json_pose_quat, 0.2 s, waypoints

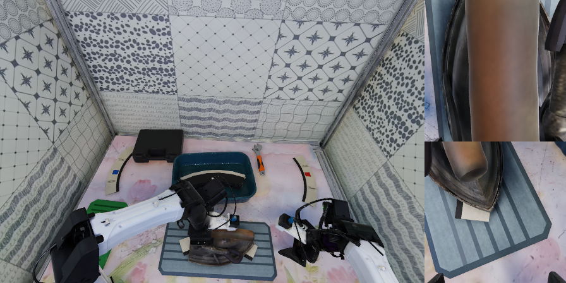R 186 -228 120, 22 58 -79, 93 -37 -1, 79. L 205 24 111, 0 -23 -97, -100 -1 0, 75. Camera -55 14 820, 69 1 -72, 4 -100 2
{"right": {"position": [0.186, -0.228, 0.120], "rotation": [0.188, -0.782, -0.531, -0.267], "gripper": 0.079}, "left": {"position": [0.205, 0.024, 0.111], "rotation": [0.082, 0.706, -0.699, 0.083], "gripper": 0.075}}

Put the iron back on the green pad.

{"right": {"position": [0.186, -0.228, 0.121], "rotation": [0.188, -0.782, -0.534, -0.262]}, "left": {"position": [0.202, 0.023, 0.115], "rotation": [0.086, 0.705, -0.700, 0.076]}}
